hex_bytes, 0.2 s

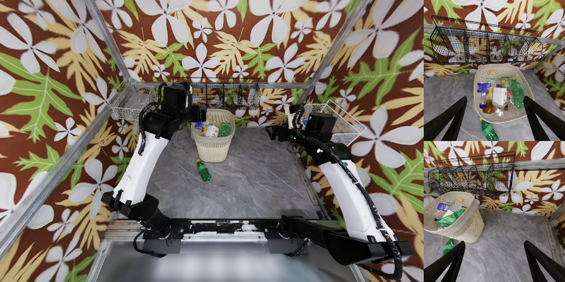R 302 423 426, -31 42 85, 95 12 29, 95. L -75 362 467, 27 46 84, 96 -19 -20, 95. Camera 797, 0 78 63, 100 0 0

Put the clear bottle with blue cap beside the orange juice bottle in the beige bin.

80080080080080080000D7D57F08288057E9805013
